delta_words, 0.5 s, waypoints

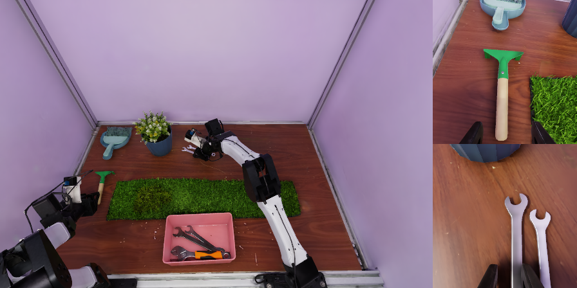R -87 840 649, -60 76 25, 40 1 92, 21. L -473 781 397, 0 54 84, 99 -10 7, 46. Camera 859, 1 76 64, 100 -1 0

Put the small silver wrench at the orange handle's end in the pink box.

R left 4 up 14 near 4 ccw 1 tipleft 1 open 1 L down 1 tipnear 1 open 1
